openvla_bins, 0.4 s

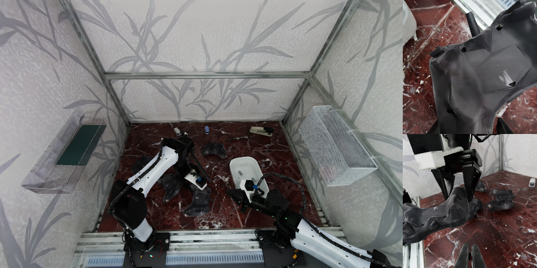R 119 253 713, -91 -24 35, 42 -59 69, 2. L -32 235 752, 41 79 45, -66 60 -45, 52. Camera 912, 0 -62 -79

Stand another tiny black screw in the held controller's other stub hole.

116 131 124 144 114 114 0 128 128 128 128 128 128 31
